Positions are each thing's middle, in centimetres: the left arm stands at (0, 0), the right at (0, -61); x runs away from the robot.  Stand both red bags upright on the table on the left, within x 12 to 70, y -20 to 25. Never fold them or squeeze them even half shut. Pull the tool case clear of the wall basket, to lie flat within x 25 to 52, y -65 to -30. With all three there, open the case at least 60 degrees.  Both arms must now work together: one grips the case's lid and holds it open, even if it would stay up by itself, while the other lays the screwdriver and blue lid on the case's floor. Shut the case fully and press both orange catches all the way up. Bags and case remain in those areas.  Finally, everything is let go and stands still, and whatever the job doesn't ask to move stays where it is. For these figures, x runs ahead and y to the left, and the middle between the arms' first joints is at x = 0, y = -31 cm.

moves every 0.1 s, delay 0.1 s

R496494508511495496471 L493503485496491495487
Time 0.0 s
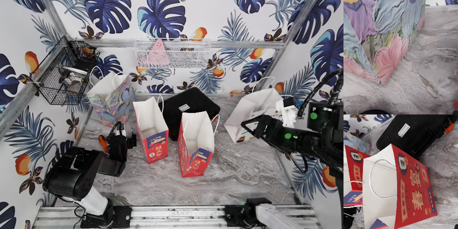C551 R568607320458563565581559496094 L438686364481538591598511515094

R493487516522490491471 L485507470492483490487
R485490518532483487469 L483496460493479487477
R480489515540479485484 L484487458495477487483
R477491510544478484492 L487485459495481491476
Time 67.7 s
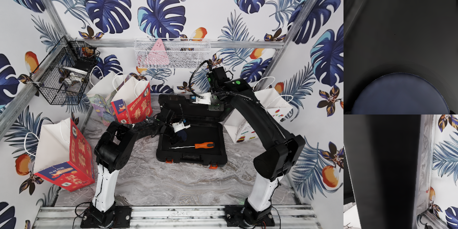C551 R553642381505584555505445583043 L517696367560578519528502404081

L504501497
L503501497
L501502498
hold
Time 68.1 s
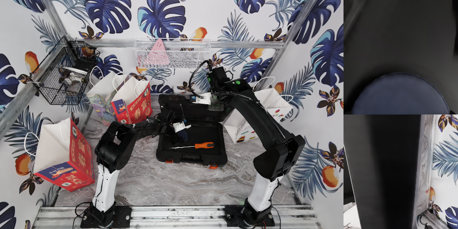C551 R553642381505584555505445583043 L519696366561577517527500404081

hold
hold
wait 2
L499500500500500500514
L499500500500500500513
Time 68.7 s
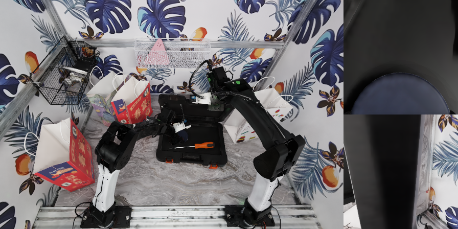C551 R553642381505584555505445583043 L519696366561577517527500404083

L499500500500500500509
hold
hold
hold
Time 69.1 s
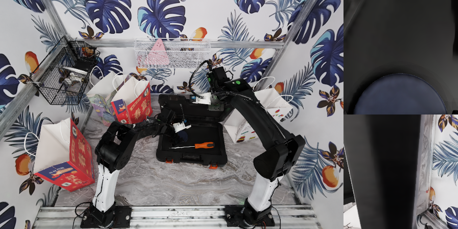C551 R553642381505584555505445583043 L519696366561577517527500404093

L493493497499499501500
L487486494498498502500
L476470493498493502500
L466454491500487501500
L450453481500478502495
L439462471499471503495
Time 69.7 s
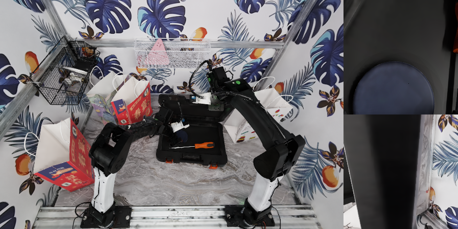C551 R553642381505584555505445583043 L514690363560578519532498405092

L433480458496467506490
L432491455494464507490
R500499499500500500514 L432492457495462507490
R500499499500500500507 L431492456496462507490
